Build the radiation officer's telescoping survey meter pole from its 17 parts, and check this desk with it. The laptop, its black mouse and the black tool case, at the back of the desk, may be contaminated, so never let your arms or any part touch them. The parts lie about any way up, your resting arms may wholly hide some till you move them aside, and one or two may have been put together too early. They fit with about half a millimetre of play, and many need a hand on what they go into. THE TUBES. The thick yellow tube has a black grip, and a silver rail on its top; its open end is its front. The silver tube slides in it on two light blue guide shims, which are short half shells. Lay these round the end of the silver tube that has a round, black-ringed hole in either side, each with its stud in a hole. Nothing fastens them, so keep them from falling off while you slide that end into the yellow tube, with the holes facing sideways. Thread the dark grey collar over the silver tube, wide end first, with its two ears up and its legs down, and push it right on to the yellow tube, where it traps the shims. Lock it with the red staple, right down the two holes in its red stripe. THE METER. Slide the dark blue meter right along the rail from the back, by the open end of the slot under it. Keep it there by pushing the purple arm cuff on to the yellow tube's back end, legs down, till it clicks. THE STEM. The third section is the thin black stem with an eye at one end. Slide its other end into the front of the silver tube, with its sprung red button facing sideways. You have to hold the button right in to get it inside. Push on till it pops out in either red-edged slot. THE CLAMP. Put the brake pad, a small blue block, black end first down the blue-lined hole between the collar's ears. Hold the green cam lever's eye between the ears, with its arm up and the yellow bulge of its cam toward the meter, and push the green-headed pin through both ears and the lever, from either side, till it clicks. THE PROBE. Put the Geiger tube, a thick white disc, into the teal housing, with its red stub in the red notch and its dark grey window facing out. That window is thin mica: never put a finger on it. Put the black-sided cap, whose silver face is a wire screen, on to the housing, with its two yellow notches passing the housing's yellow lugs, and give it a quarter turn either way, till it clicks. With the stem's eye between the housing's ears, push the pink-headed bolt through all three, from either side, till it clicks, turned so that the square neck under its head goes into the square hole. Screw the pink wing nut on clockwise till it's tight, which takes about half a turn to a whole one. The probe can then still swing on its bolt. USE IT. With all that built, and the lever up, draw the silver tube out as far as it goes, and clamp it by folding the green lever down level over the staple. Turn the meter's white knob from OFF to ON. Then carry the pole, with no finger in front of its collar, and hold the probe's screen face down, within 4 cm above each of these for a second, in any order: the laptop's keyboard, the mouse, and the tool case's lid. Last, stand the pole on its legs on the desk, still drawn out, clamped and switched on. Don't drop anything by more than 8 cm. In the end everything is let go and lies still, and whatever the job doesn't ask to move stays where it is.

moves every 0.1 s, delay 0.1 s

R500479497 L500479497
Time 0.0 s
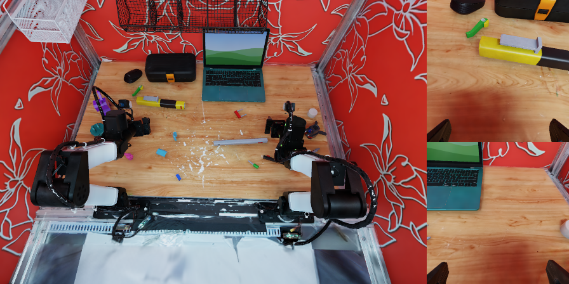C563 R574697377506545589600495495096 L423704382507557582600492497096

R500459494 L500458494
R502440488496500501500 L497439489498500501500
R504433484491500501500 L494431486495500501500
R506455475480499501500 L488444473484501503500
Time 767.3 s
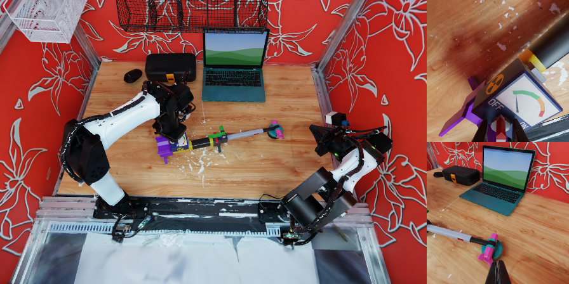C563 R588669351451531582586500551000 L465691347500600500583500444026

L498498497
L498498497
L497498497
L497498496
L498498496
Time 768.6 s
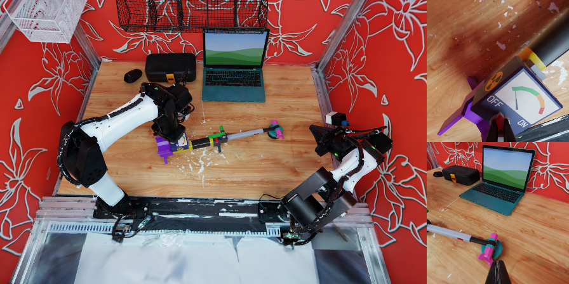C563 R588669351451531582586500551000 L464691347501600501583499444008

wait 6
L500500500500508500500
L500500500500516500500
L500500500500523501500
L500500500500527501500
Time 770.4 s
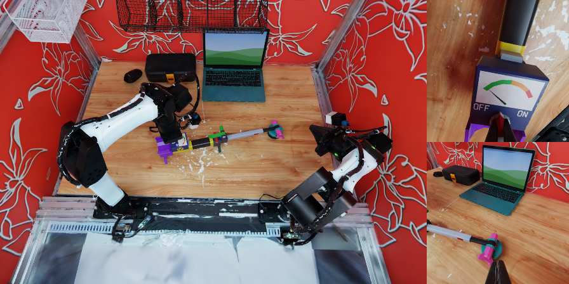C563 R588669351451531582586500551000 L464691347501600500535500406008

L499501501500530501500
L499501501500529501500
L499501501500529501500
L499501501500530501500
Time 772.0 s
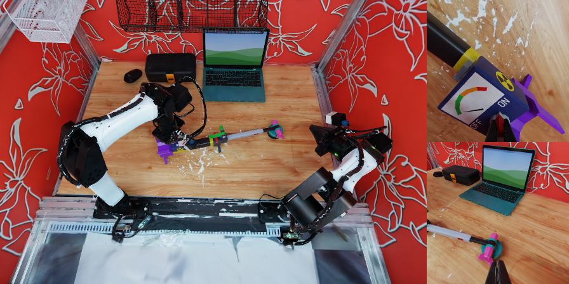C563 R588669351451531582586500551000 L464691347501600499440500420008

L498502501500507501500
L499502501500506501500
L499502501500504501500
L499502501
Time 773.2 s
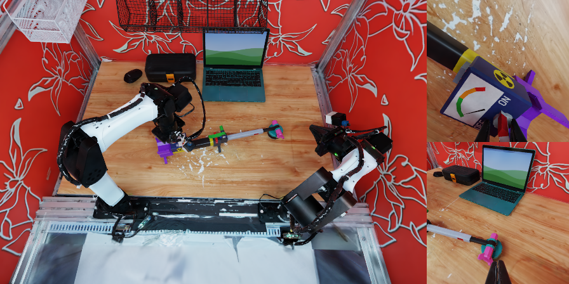C563 R588669351451531582586500551000 L464691348500600500431501428022

L499500497499494500500
L499500497499493500500
L499486497499494500500
L499473497499495500500
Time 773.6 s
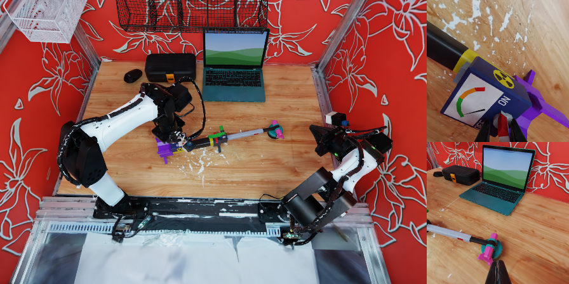C563 R588669351451531582586500551000 L464691348500600500432501427022

L499460497499496500500
L500452498499497500500
L498466495498498501500
L496484493496498502500
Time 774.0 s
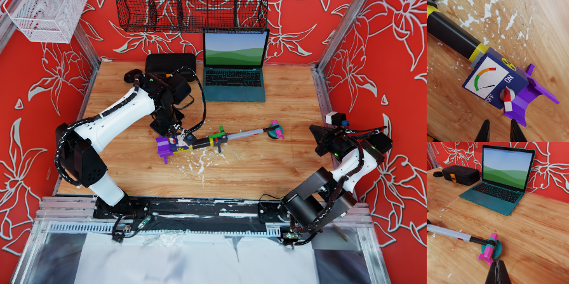C563 R588669351451531582586500551000 L465680349502600503433504425022

L495497491495498503500
L497499494496498502500
L499498497497498501500
L500498498
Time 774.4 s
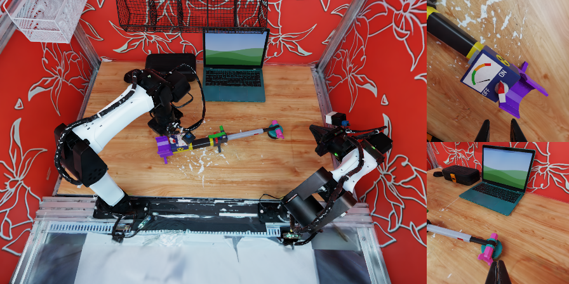C563 R588669351451531582586500551000 L464678348500600501434501425022

L501497499
L501496500
L501497500
hold
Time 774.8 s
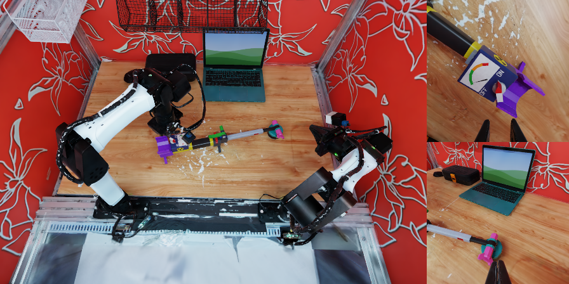C563 R588669351451531582586500551000 L464677348499600499435499424022

hold
hold
L510498502500493497527
L519497504499486495527
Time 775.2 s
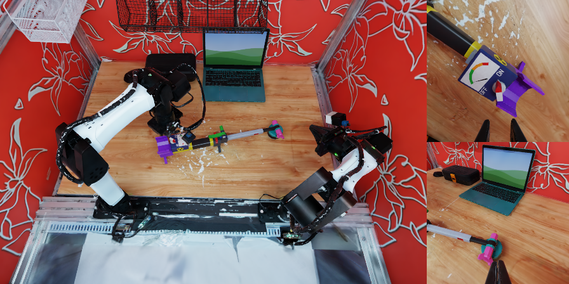C563 R588669351451531582586500551000 L464677348499600499435499424028

L526498506499480493514
L529500505498477492500
L531505503498475492500
L535507505499475491500
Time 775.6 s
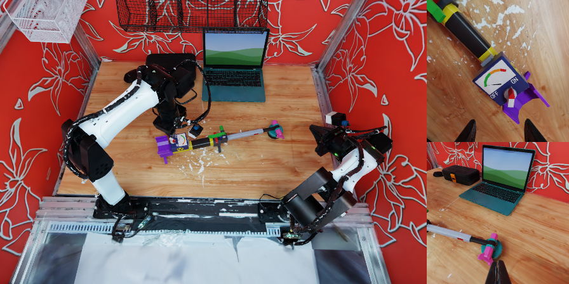C563 R588669351451531582586500551000 L469677350504600498451500413048

L536511507499474490500
L537513510500474489500
L538517511501474489500
L538521510501474489500
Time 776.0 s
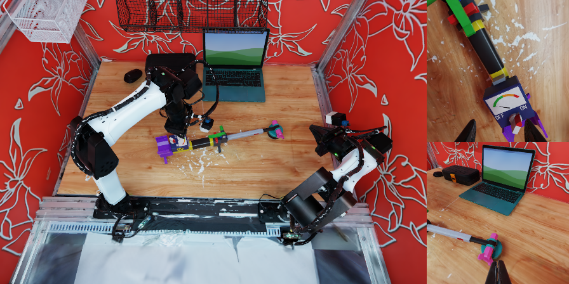C563 R588669351451531582586500551000 L477680351511599498475501403048

L536528508500476490500
L533529508499478490500
L530525509500481491500
L527521509501485492500
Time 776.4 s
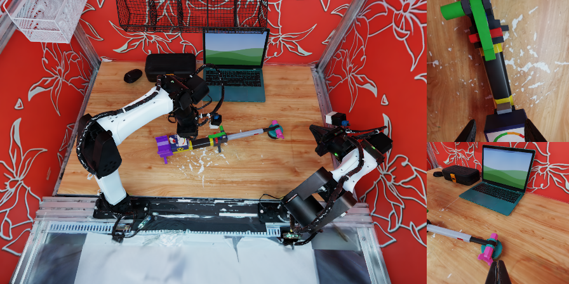C563 R588669351451531582586500551000 L485687352517598500499500400048

L524517507502488493500
L520516505502491494500
L517514504502493495500
L516513503501494495500
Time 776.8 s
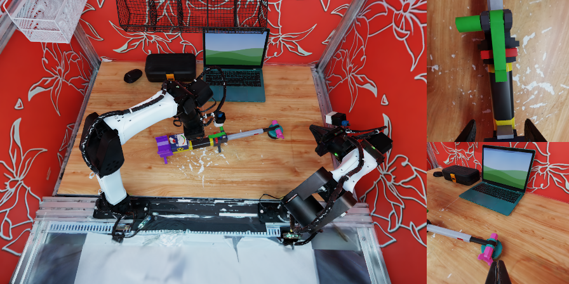C563 R588669351451531582586500551000 L490691354522598503512500401048

L515513503501495496500
L514513502501496496500
L514513501501496496500
L512511501501498497500
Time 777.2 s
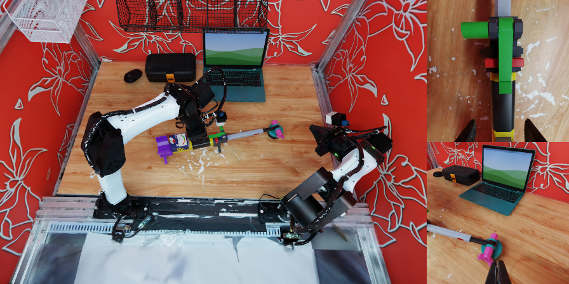C563 R588669351451531582586500551000 L492694354523597504518499402048

L511508500501499497500
L509507500
L508505499
L507505499
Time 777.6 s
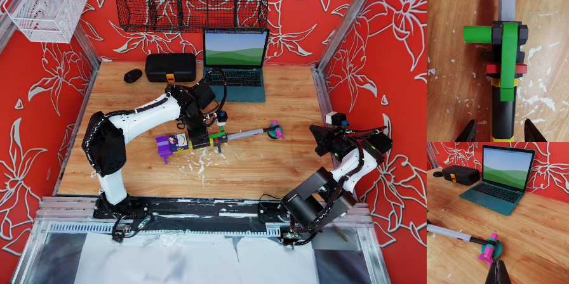C563 R588669351451531582586500551000 L493695355524597504521499402048

L507506499
L506504499
L504503500
L502501501
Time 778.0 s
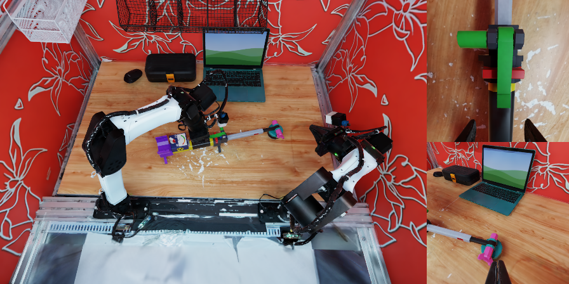C563 R588669351451531582586500551000 L494696354525597505520499402048

hold
hold
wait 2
L502511499
L504518499
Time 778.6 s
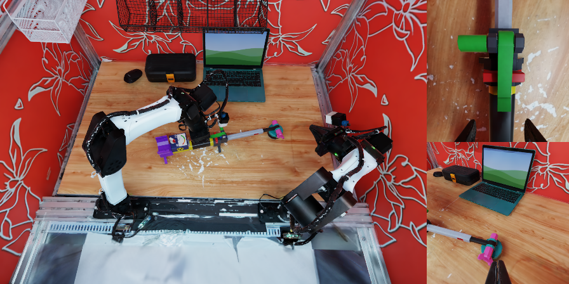C563 R588669351451531582586500551000 L495696354526596505520500402048

L506523499
L506519501
L507513503502500499500
L506509504503500498500
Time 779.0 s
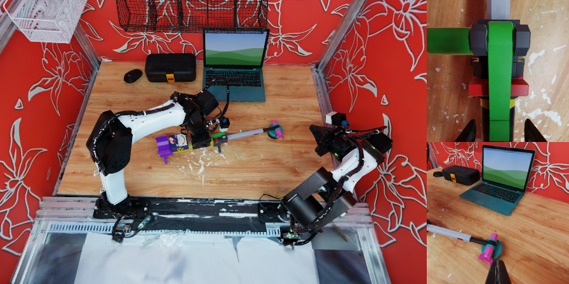C563 R588669351451531582586500551000 L496703353525597503519498402048

L505508503
L503507503
L503507503
L503507503
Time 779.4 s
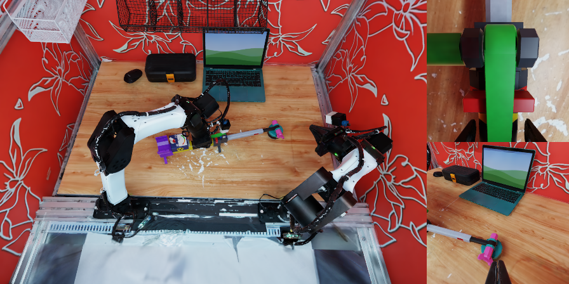C563 R588669351451531582586500551000 L497706354526596505519499402048

L503508502
L502508501
L501505501
L501502501
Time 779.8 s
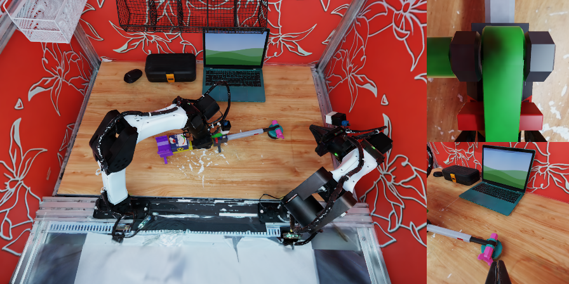C563 R588669351451531582586500551000 L497709354526596505519500402048

hold
hold
hold
hold
L499500501500500501473
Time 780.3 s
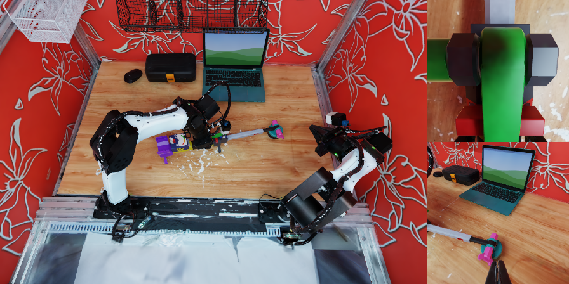C563 R588669351451531582586500551000 L498709354527596505519500402048

L499500501500500501473
L499500501500500501485
L500500501500500501489
L500500501500500500489
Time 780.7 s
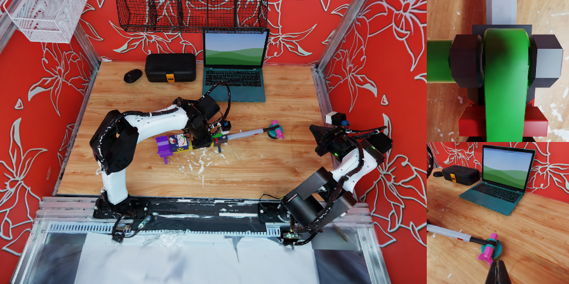C563 R588669351451531582586500551000 L498709354526596505519500402033

L500499501500500500489
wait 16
L500492500
L500484500
L501477501501500498490
L501469501502500496490
L501464500503500492490
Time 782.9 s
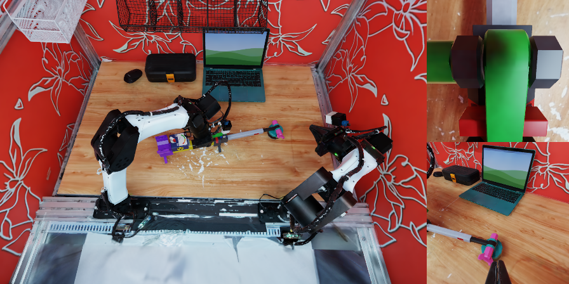C563 R588669351451531582586500551000 L498708354526597504519499402033

L501459499504501489490
L501452500505501486490
L501447500507501483490
L503452500507501484490
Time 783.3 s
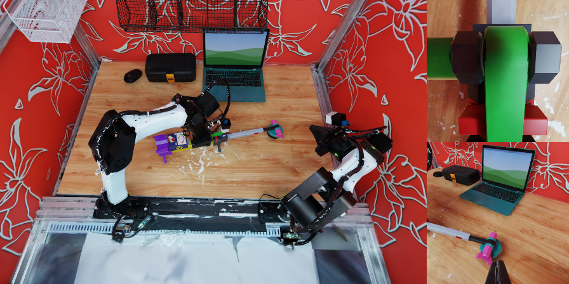C563 R588669351451531582586500551000 L497705354527596503519498402033

L507458501507501485490
L510464503506502487490
L510468503506502488490
L509469503506501489490
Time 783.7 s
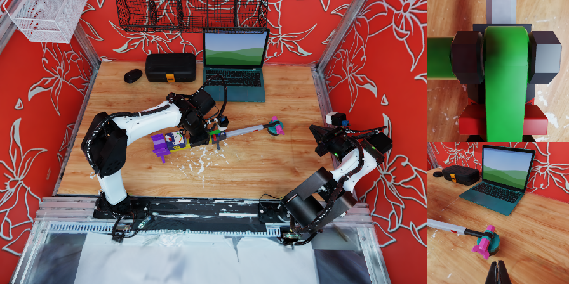C563 R588669351451531582586500551000 L496701353531595504520497402033

L509469504506501489490
L508470504506501489490
L508474504506501491490
L506481504505501493490
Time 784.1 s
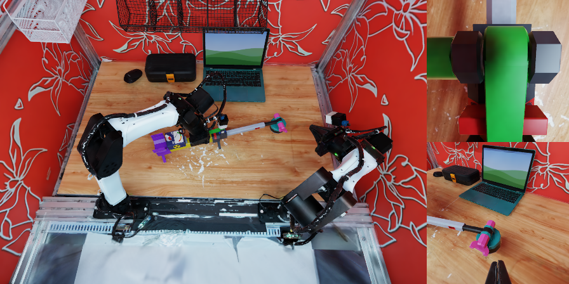C563 R588669351451531582586500551000 L497697353536593505519498402033

L505492503503501496490
L502500502
L500503501
L499503501
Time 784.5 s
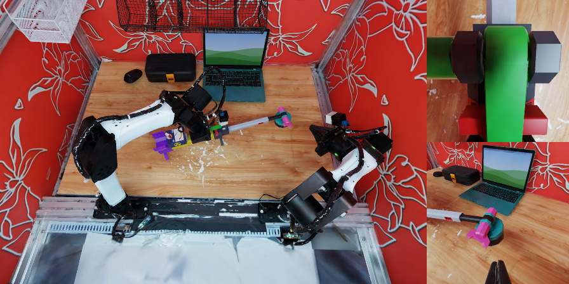C563 R588669351451531582586500551000 L499693354541591508518500402033

L500502501
L500502501
L500502501
hold
hold
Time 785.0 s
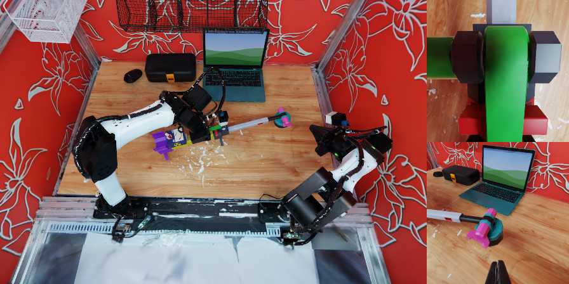C563 R588669351451531582586500551000 L499693354541591508518500402033

hold
L499501507500493501490
L498501514500486500490
L497500520500480500490
L496500526500476500490
L496501528500474500490
L497500529501473500490
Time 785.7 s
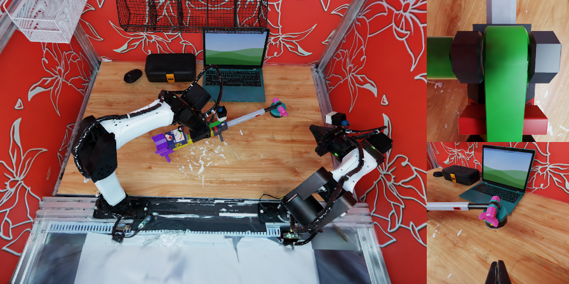C563 R588669351451531582586500551000 L498693357540591513532499405033

L499500531501473500490
L500497532502473500490
L501495534503473499490
L500493535504473499490
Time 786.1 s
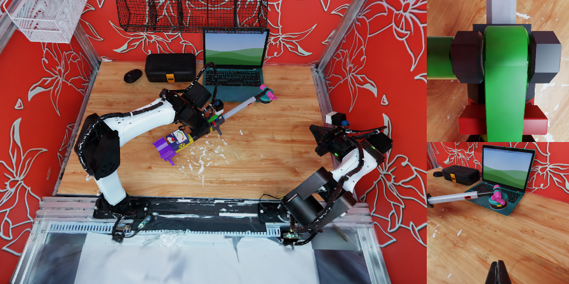C563 R588669351451531582586500551000 L496695363535591520553498415033

L500493533504475499490
L499494531504477500490
L499494529504478500490
L498495528504479500490
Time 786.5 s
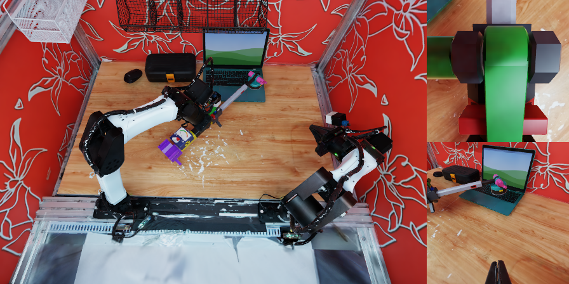C563 R588669351451531582586500551000 L496694369532591526569497427033

L499495523504484501490
L498495523504485501490
L498495522504485502490
L497495521504485502490
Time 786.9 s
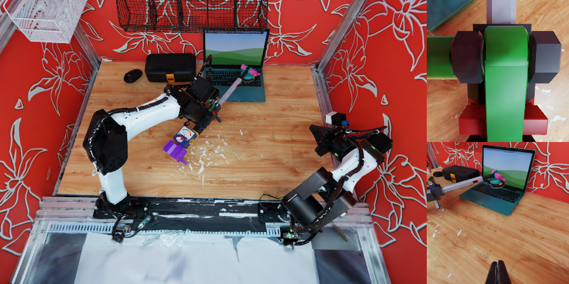C563 R588669351451531582586500551000 L496694373529591530577496436033

L496495521504485502490
L495496520503485502490
L494496521503485503490
L494496518503487503490
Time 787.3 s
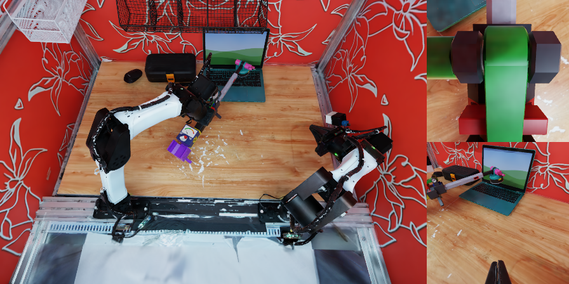C563 R588669351451531582586500551000 L497694376527591533583496444033

L494496515504490503490
L494496512504493504490
L495496511504494504490
L496496510504495504490
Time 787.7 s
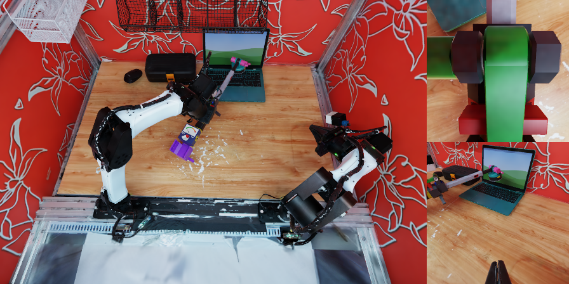C563 R588669351451531582586500551000 L496694377525591534586495449033

L496496511504495504490
L497497510504496503490
L498498507503497502490
L498499503
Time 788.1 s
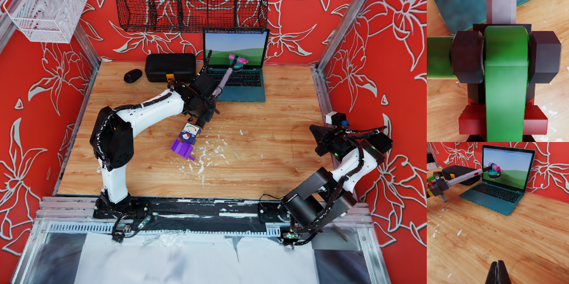C563 R588669351451531582586500551000 L496693379522590537587498451033

hold
hold
hold
hold
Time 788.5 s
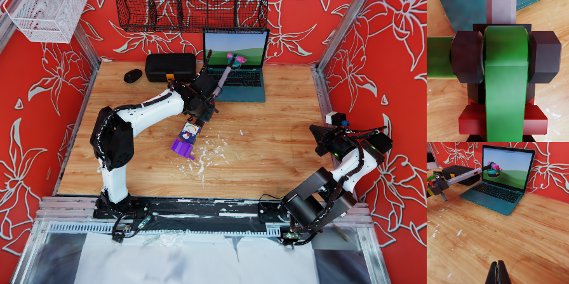C563 R588669351451531582586500551000 L495693380521590538588500453033

hold
L501503499496501502490
L501506499493500503490
L500509498490500504490
L497512494488500505490
L494514491486500506490
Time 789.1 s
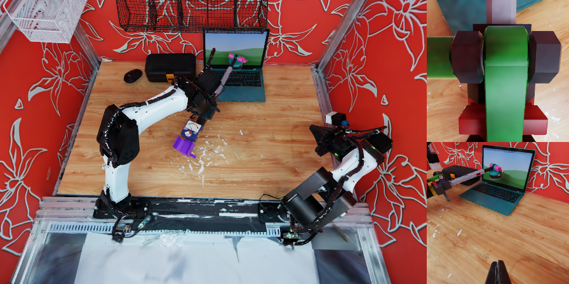C563 R588669351451531582586500551000 L497694382518592536588501453033

L493515489484500506490
L492512489487500504490
L492509488490500503490
L491505487492500502490
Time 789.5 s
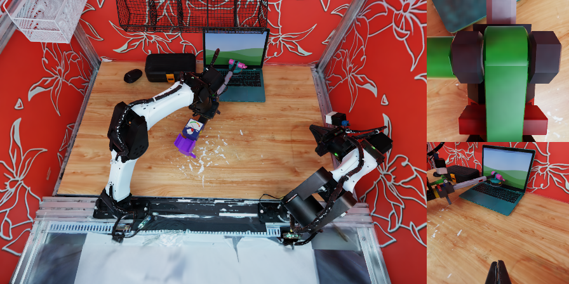C563 R588669351451531582586500551000 L497696382514595528588501453033

L493504488493500501490
L495503490494500500490
L495503491495500500490
L495502492495500500490
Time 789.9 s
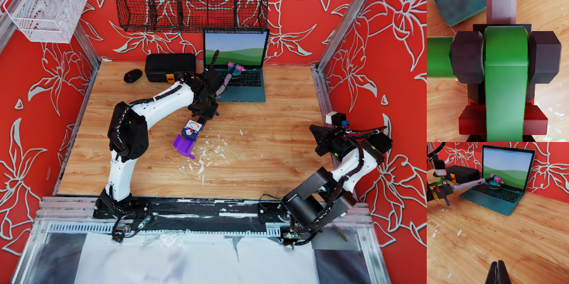C563 R588669351451531582586500551000 L496697381513596526588501453033

L496502494496500501490
L497501496
L498500497
L500500499
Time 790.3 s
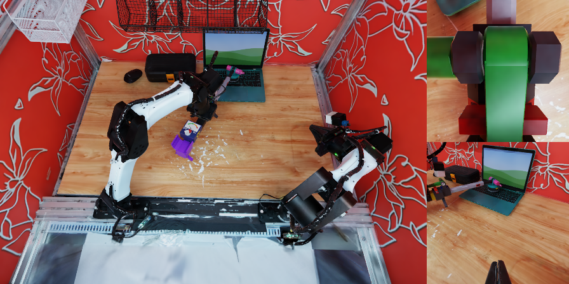C563 R588669351451531582586500551000 L495698379512597522588500453033

hold
hold
hold
hold
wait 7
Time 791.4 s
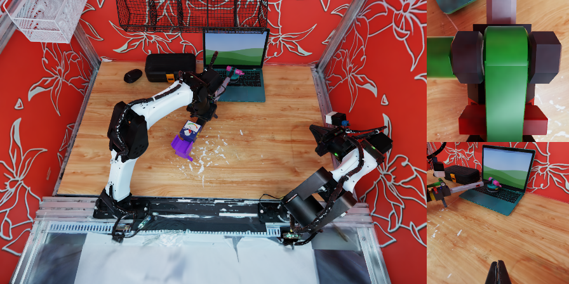C563 R588669351451531582586500551000 L495698379512597521588499453033

hold
hold
hold
hold
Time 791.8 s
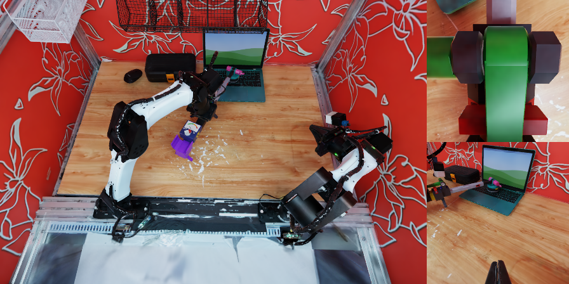C563 R588669351451531582586500551000 L495698379512597521588499453033

hold
hold
hold
hold
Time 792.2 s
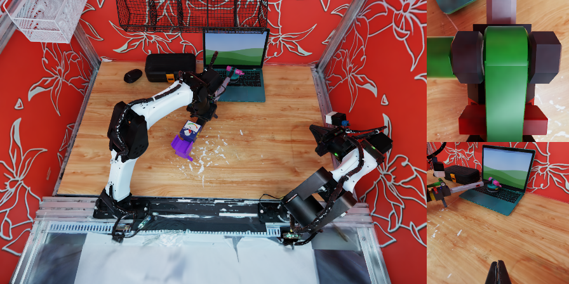C563 R588669351451531582586500551000 L495698379512597521588499453033

hold
hold
L501496501504500498490
L501491502507500496490
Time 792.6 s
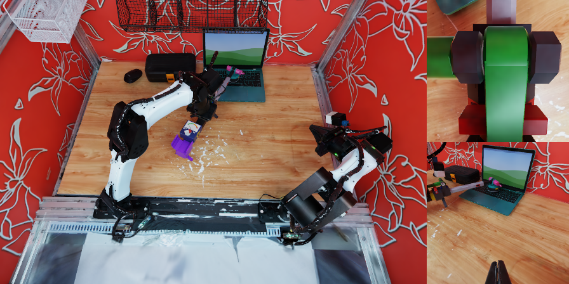C563 R588669351451531582586500551000 L495698379512597522588499453033

L501488503510500495490
L499482501512500495490
L498473501514500494490
L499467504516500493490
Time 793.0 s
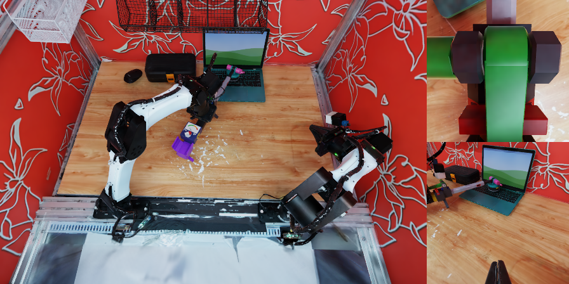C563 R588669351451531582586500551000 L495699380515596526588499453033

L491469506515498493490
L482474506513497494490
L472481505510496496490
L464486506508495498490
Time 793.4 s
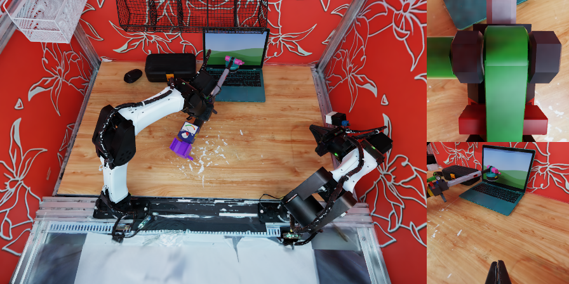C563 R588669351451531582586500551000 L493694380519592535589499454033

L459488509507495498490
L460488509507496498490
L463487508507497498490
L466486506506498498490
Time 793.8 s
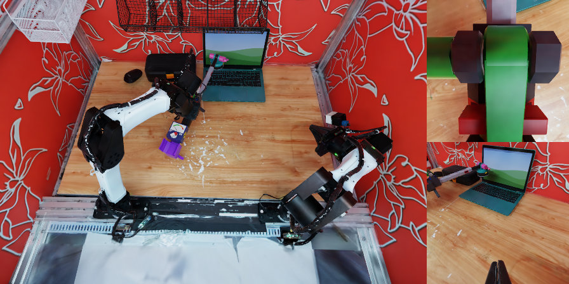C563 R588669351451531582586500551000 L479694382516592537592500461033

L468487505506498498490
L467488504506498497490
L466490503505498497490
L466491503505498498490
